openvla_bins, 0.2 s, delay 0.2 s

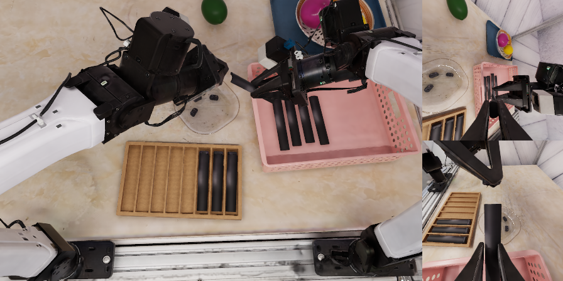R 94 -108 643, -87 18 46, 0 -93 36, 20. L 13 -129 584, 60 -30 74, 68 -29 -67, 10. Camera 710, 1 -36 -93

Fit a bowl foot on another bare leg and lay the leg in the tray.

128 128 128 128 128 128 0 131 129 131 128 128 128 0
